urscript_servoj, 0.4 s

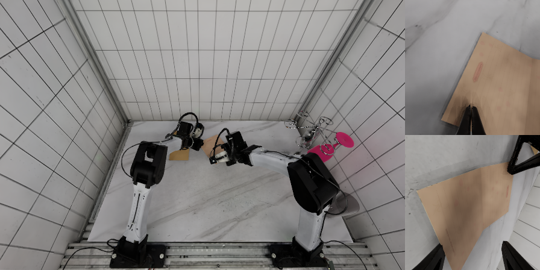R joints 30 114 73 -11 4 -85, 441 -65 67, 57 24 -79, 73 30 62, 64. L joints -17 139 99 -10 25 6, 542 62 15, 42 -58 -70, -61 -75 27, 0. Camera -51 59 800, 65 0 -76, -1 -100 0
servoj([0.5179, 1.9914, 1.2816, -0.1836, 0.0706, -1.4769]) # right
rq_move(81) # right
servoj([-0.2977, 2.4281, 1.7234, -0.1697, 0.4320, 0.1085]) # left
rq_move(255) # left

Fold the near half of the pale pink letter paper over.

servoj([0.4605, 2.0638, 1.4181, -0.0583, -0.1357, -1.5639]) # right
rq_move(79) # right
servoj([-0.2936, 2.4436, 1.7300, -0.1654, 0.4291, 0.1060]) # left
